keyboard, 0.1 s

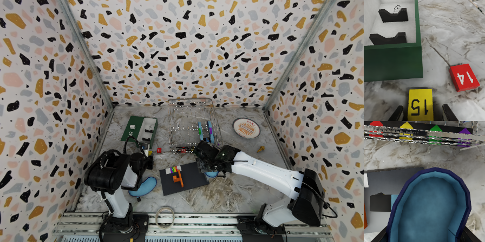R 137 726 339, -3 91 40, 99 -3 15, 69. L -182 853 452, 15 51 85, 99 -1 -17, 39. Camera 870, 1 77 64, 100 -2 0

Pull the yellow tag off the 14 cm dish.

R> x14 L> d4 r6 s9 k1 q3
